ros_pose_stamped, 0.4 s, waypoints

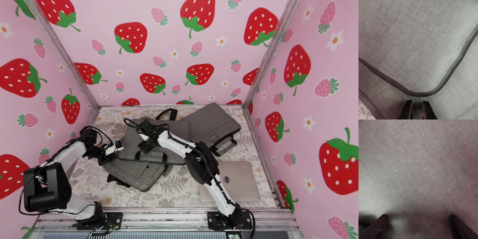R 371 108 81, 31 38 -87, 75 -66 -2, 85. L 295 297 64, 19 -36 -91, -90 -44 -1, 12. Camera -92 -88 879, 63 1 -78, 0 -100 -2
right_pose: {position: {x: 0.3714, y: 0.1077, z: 0.0809}, orientation: {x: -0.881, y: -0.398, z: -0.229, w: 0.114}}
right_gripper: {position: 0.0848}
left_pose: {position: {x: 0.2948, y: 0.2971, z: 0.0642}, orientation: {x: 0.828, y: -0.521, z: 0.179, w: 0.106}}
left_gripper: {position: 0.0125}

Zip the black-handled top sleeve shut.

right_pose: {position: {x: 0.3728, y: 0.0967, z: 0.0680}, orientation: {x: -0.890, y: -0.393, z: -0.213, w: 0.095}}
right_gripper: {position: 0.0857}
left_pose: {position: {x: 0.3039, y: 0.2975, z: 0.0663}, orientation: {x: 0.717, y: -0.668, z: 0.149, w: 0.133}}
left_gripper: {position: 0.0081}
